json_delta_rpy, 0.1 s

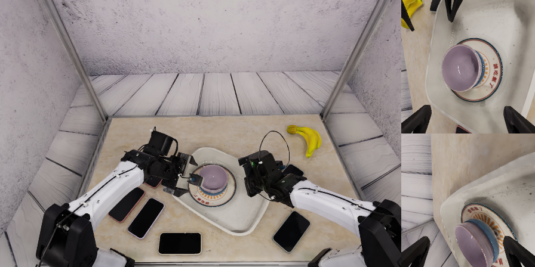R 330 -104 131, 68 30 -67, -62 -27 -74, 87. L 284 96 170, 22 -60 -77, -82 31 -48, 87. Camera -146 37 885, 66 2 -75, 1 -100 -2

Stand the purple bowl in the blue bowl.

{"done": true}
